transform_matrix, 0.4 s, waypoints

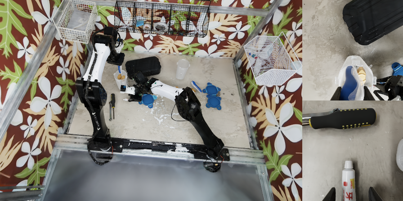R 313 206 30, -4 64 -77, 100 9 2, 43. L 438 270 219, 32 -7 -95, -19 -98 1, 26. Camera -178 43 944, 47 2 -88, 7 -100 2
right matrix: -0.077 0.996 -0.043 0.313 0.765 0.087 0.638 0.206 0.639 0.016 -0.769 0.030; gripper: 0.043
left matrix: 0.929 -0.194 0.316 0.438 -0.180 -0.981 -0.074 0.270 0.324 0.012 -0.946 0.219; gripper: 0.026

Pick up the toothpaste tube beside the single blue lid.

right matrix: -0.068 0.997 -0.046 0.312 0.788 0.082 0.610 0.205 0.612 0.005 -0.791 0.014; gripper: 0.035
left matrix: 0.920 -0.198 0.337 0.443 -0.181 -0.980 -0.080 0.266 0.346 0.013 -0.938 0.189; gripper: 0.022
